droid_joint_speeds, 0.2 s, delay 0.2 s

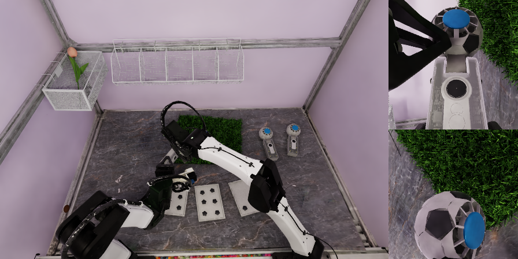R joints 52 138 132 -54 21 97, 410 115 125, 57 15 -81, -62 -57 -54, 18. L joints -36 86 17 55 -33 80, 343 167 114, 98 -4 -22, -22 -4 -98, 46. Camera -120 67 878, 64 -1 -77, -2 -100 -1

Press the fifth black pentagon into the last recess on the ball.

[0.00, 0.07, 0.18, -0.09, -0.01, -0.02, 0.88, 0.02, -0.03, 0.00, -0.02, 0.05, 0.00, 1.00]
